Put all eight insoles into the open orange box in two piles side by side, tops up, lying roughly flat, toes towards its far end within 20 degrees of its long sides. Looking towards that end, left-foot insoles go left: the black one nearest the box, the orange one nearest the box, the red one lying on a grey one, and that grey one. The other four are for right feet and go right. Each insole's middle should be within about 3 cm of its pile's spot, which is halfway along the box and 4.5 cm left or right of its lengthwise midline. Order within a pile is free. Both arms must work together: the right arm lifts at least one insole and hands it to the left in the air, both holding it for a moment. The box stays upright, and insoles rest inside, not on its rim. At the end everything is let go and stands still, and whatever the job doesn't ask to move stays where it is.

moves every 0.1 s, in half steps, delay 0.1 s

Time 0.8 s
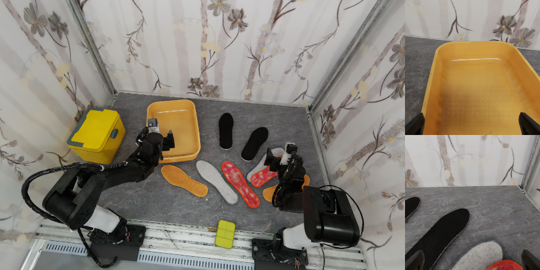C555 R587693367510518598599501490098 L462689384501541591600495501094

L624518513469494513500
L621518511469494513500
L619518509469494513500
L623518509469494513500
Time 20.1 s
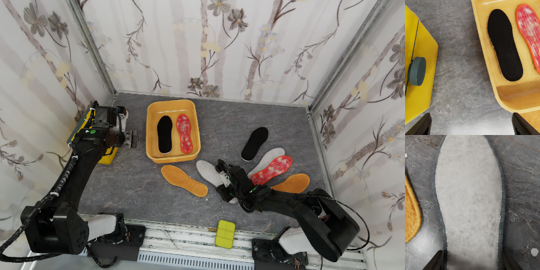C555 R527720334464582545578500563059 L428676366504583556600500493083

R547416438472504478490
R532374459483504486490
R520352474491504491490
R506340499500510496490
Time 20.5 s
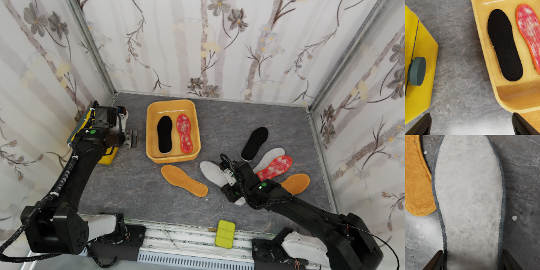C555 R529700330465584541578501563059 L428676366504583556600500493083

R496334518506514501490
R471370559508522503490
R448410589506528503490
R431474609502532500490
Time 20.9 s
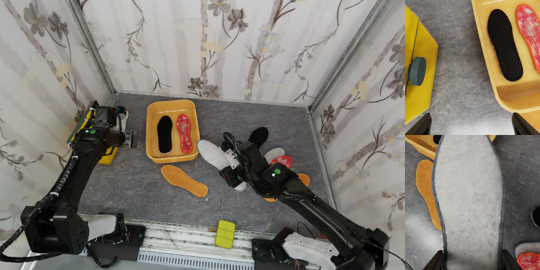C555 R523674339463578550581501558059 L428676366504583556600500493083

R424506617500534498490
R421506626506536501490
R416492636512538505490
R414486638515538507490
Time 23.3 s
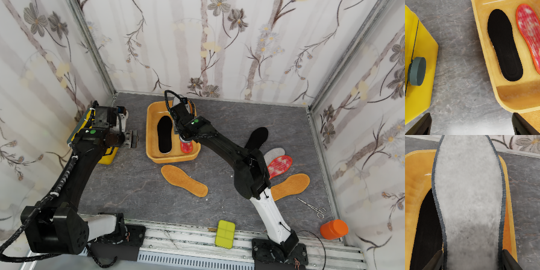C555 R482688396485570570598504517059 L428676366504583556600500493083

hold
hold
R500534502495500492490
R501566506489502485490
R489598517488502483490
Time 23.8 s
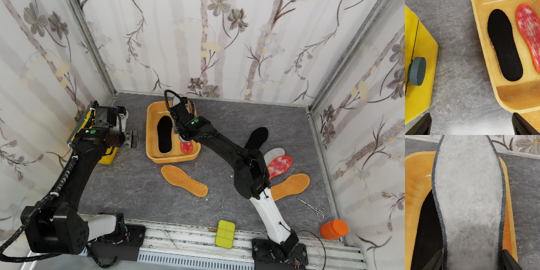C555 R481690398486570570599503517059 L428676366504583556600500493083

R484620520488500483490
R493620509489500485490
R502606498491500487490
R505572491495500492490
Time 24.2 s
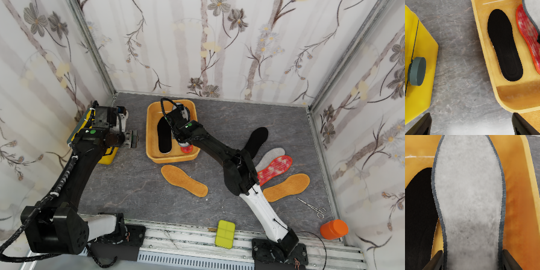C555 R480709400492575565599497516059 L428676366504583556600500493083

R507554489497500494490
R507542487497498494514
R505528488498498496510
R501512490500498498508
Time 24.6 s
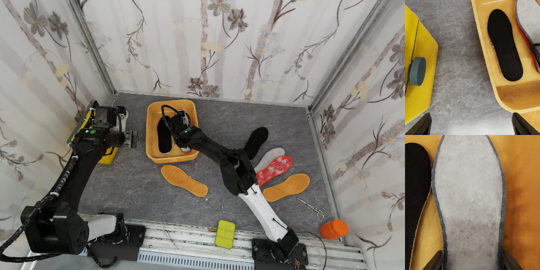C555 R481716399494577564599495516068 L428676366504583556600500493083

R501504492498498496500
R512478477491500491500
R523456462483502486500
R523404462486508495500
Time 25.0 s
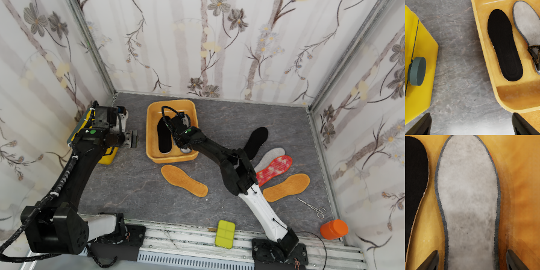C555 R482715398495578562599493516068 L428676366504583556600500493083

R519362464489514507500
R546354458487522517500 L528486501502504500500
R570354450486528523500 L556470503506508497500
R620416427472534521504 L608474500510518497500
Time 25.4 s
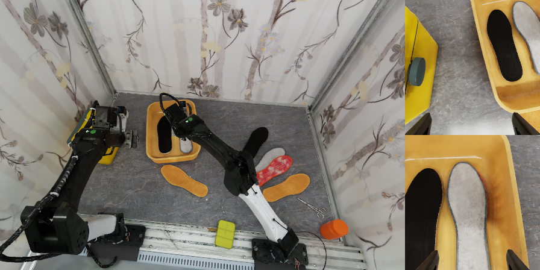C555 R484693394495579562600501507068 L431674367506582557600499490083

R649454418464538521500 L640492493510524495500
R671494414460542520507 L659518486506526497500
R665512417462542522505 L659534486506524497500
R653524416462540524506 L655554486502520498500
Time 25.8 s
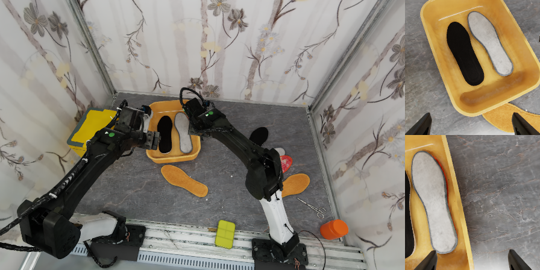C555 R511689383502588548599507484074 L459672364521578559595498469083

R643526415464538525505 L654566488500518500500
R639520417466538527507 L654564488500518500500
R641520415466538527505 L656558490504520500500
R641518415468538525506 L656550492506520499500
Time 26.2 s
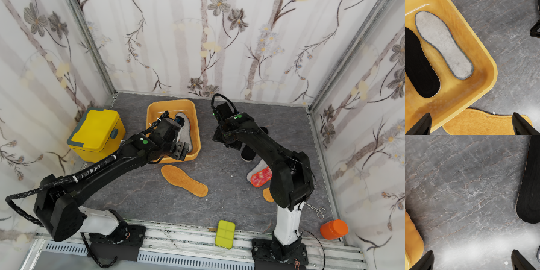C555 R537695372503595531591510460080 L486683359530580552588498453083

R641522411466536525505 L660538496508522497500
R638526407464534525507 L664532497508522495500
R638528403462534524505 L662536495508524495500
R637528399462532524506 L660542492506524499495
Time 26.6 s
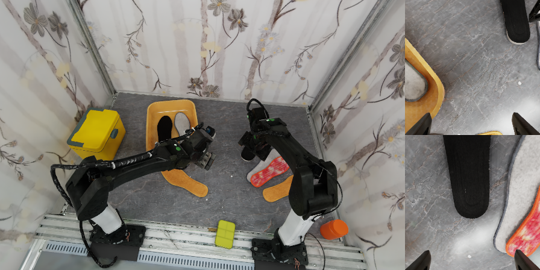C555 R563699363499599517577511437086 L513690356539579548580498440083

R633528398462530524505 L660548488506526501495
R631526396462532526507 L659552486504526504500
R627526396462532526505 L655554482504528504500
R614528405466530525506 L653558482505528506500
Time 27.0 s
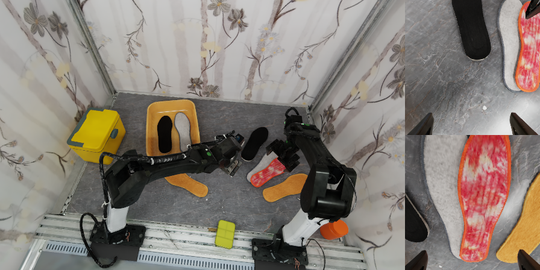C555 R591703353494600505557507418092 L541696353546578543570498429078

R599534413466526527500 L651562478503530508500
R566528434472518525500 L637560480503528508500
R540514454480512522500 L621562479501526508500
R505502469487502517500 L585554482501520508500
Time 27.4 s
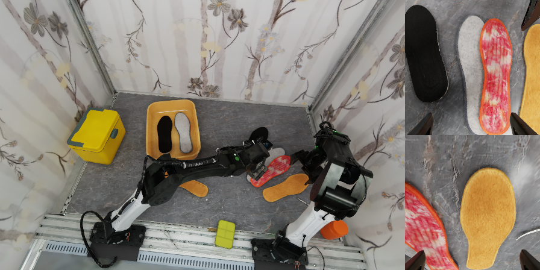C555 R610708344488599494541500409095 L567701352554575539560498420078

R486496473491498515500 L563546488501516506500
R476496474491496515500 L527542490499510510500
R476496476491496515500 L507538491499508510500
R474496476493496513500 L495540490497506512500
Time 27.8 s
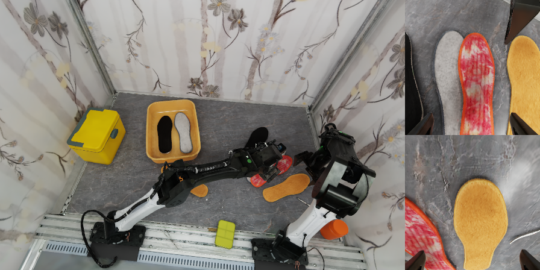C555 R611708343487599494541500409095 L576702352557573538557498418078

R476496478493496513500 L493540491497506512500
R478498480493498511500 L493540491497504510500
R484498481495498509500 L495538492499504510500
R489500487497500506500 L495536492499504508500
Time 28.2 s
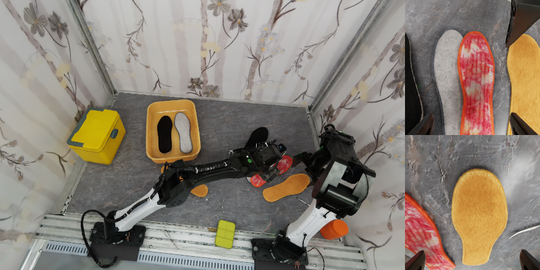C555 R609708342482598491542500409095 L575703351556574537556499417078

R493500491 L495530492499504508500
R495502494 L497516494
L498508496
hold
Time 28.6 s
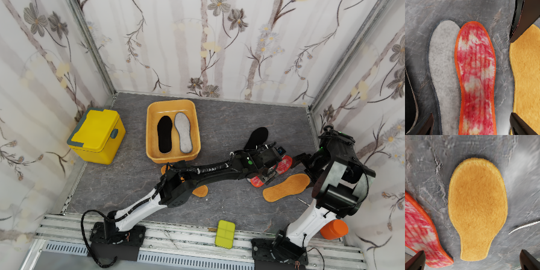C555 R607708340480597490543499409095 L575707350554576535554500416078

hold
R502498502
R502498502
R502498504
R502498504
R502498504
R504498502
R502498504 L501518494510500501500
R502498502 L503536490520502504500
R502498502 L501554488521502506500
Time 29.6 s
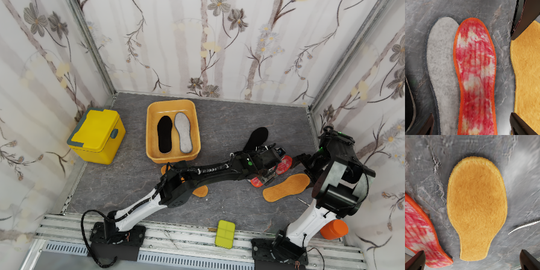C555 R607708340480597490543499409095 L574713349552577536554503416078

R502498502 L505544493518502502500
L511522507514498495500
L510516517511496493500
L503522516509496493500
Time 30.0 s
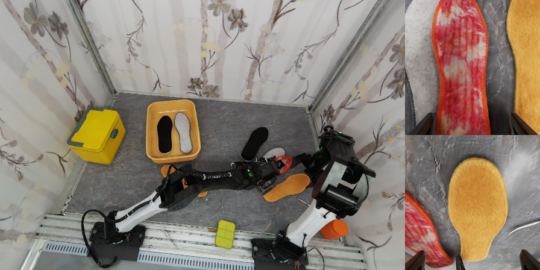C555 R607708341481598490543500409095 L574719345552577538550508414078

L495528512508496495500
L486536505506496499500
L472550499501496506500
L469550495497498510487
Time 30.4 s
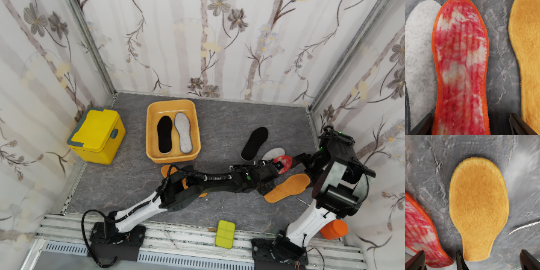C555 R607708341481598490543500409095 L576720345556571542552509415078

L469552495495498514487
L467550495493498517461
L469550491491500517468
L472552484489502515480
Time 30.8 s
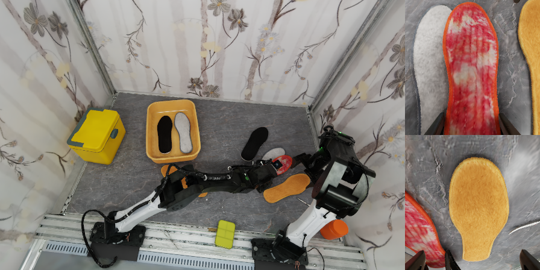C555 R607708341481598490543500409095 L575720348556569546554512417054

L470552485489502517480
L475524494488498519481
L480496504486496523490
L455448512486488521490
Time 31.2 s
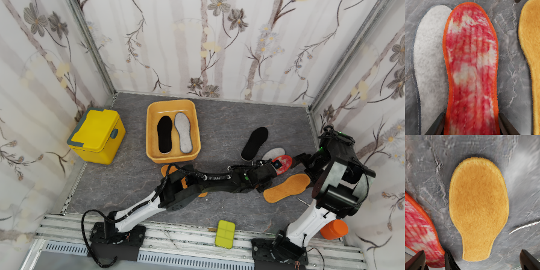C555 R607708341481598490543500409095 L575719348554571545554512417054

L425410519489480517490
L398374529493470509490
L381336543498464500490
L371322564503456490490
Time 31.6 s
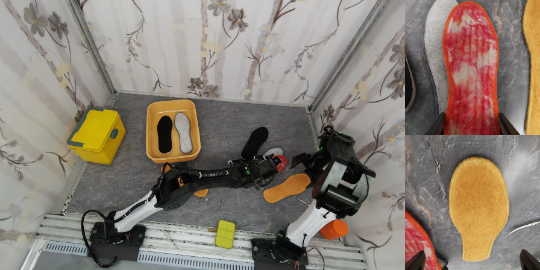C555 R607708341481598490543500409095 L564711348544579542558511419054

L368320574510452481490
L354352577512448481490
L344384576513448483490
L336418575511448487490
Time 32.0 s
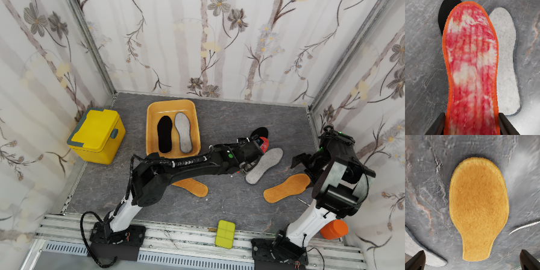C555 R607708341481598490543500409095 L542693356536578551574510433054

L334434575511448487490
L334438577515448485490
L338436577516448482490
L340432579520448480490
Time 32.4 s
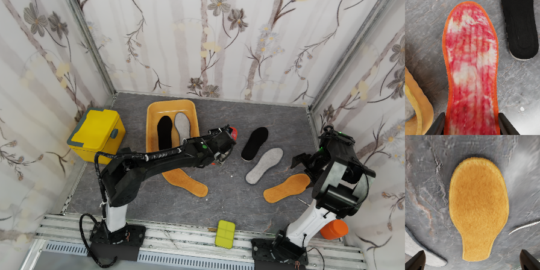C555 R607708341481598490542500409095 L513693365521580556587511452054

L345434580522448480490
L343444580522446482490
L343452580523444484490
L340468579523444486490
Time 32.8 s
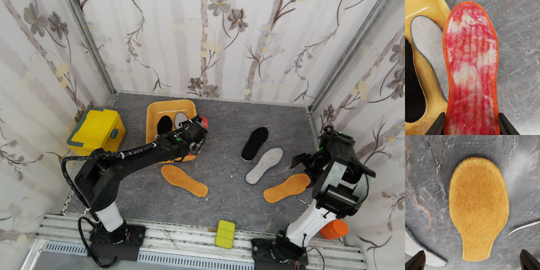C555 R607708341481598490542500409095 L486692375508578562597509475054

L340478575521442488490
L357484563519448490490
L376484555519454492490
L427470541520470494490
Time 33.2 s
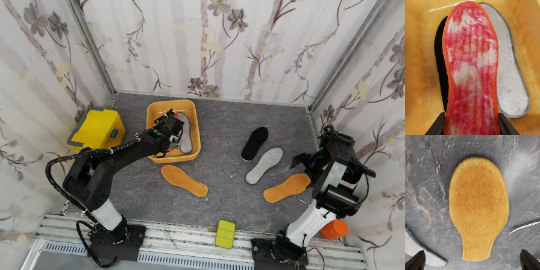C555 R607708341481598490542500409095 L462698382493579561600509501054

L465458531522480494490
L490450527522488496490
L496452522520490496490
L494454521520492496490
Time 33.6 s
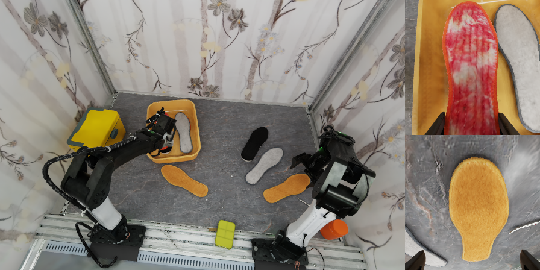C555 R607708341481598490542500409095 L457699384490578561599508506053

L494454521520492496490
L496456518518492496490
L497464512514494497490
L499478508508496499490
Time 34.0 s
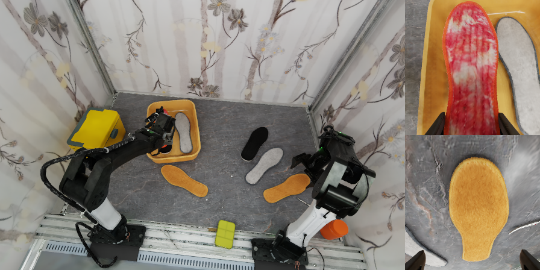C555 R607708341481598490542500409095 L456695386488574566599506510053

L501488506
L502494504
L504496504
L504496502
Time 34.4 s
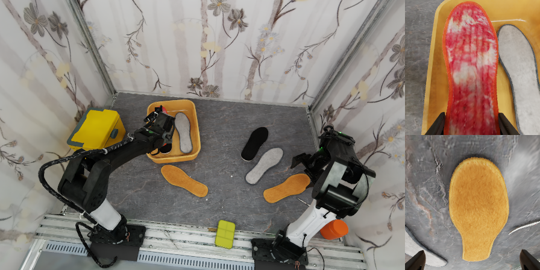C555 R607708341481598490542500409095 L456693386487573567599506511053

hold
hold
hold
hold
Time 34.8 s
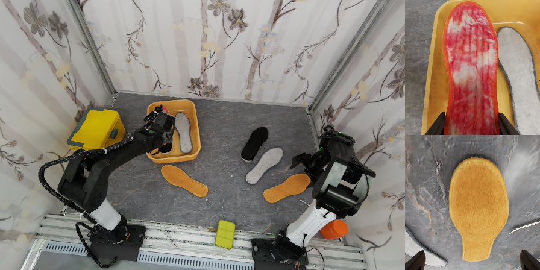C555 R607708341481598490542500409095 L456693386488572568599506511053

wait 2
L507522511504500496490
L514538525509498493490
L516574525508498495490
L511614515
L502626500494498503490
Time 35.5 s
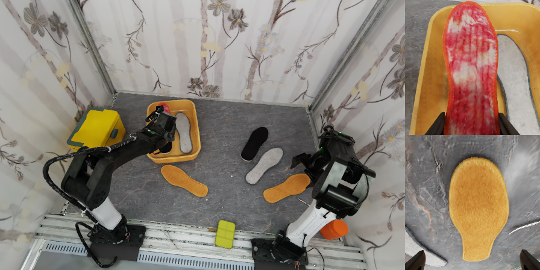C555 R607708341481598490542500409095 L459699390490570571599503512053

L495612494494498503490
L495580492496498502490
L495566490
L493552487498498502514
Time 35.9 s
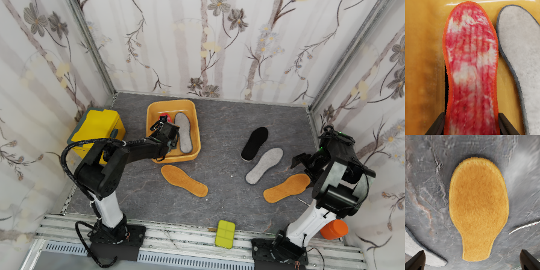C555 R607708341481598490542500409095 L459712389489572568599505512053

L493548485496498502513
L491536487494498505511
L489532487492498505500
L484514473485498509500
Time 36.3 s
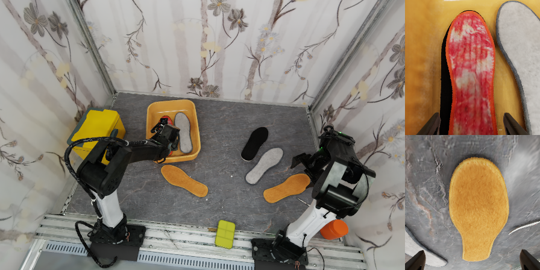C555 R607708341481598490542500409095 L459713389489571569599504512065

L480496460477498512500
L507448461481504510500
L536398471492512503500
L580384471500522498500
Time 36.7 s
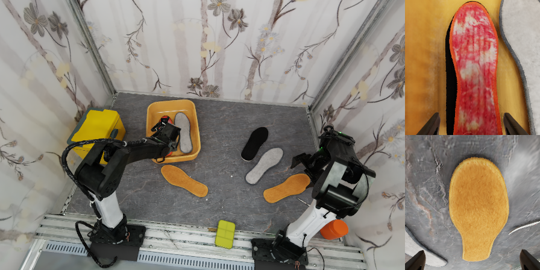C555 R607708341481598490542500409095 L461706386488575565599508509065

L605398462498528498500
L624446449492532501500
L629480442488532505500
L631506440486532505506
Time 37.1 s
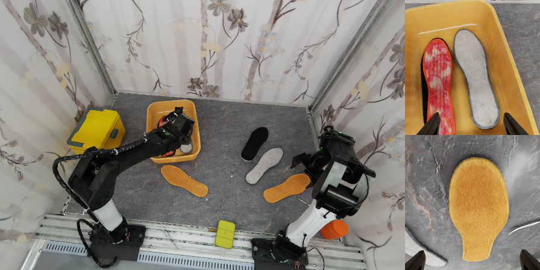C555 R607708341481598490542500409095 L484687382504570571600503491065

L635524444485530507506
L636538446485530509507
L636542446485530509500
L638540447487532509505
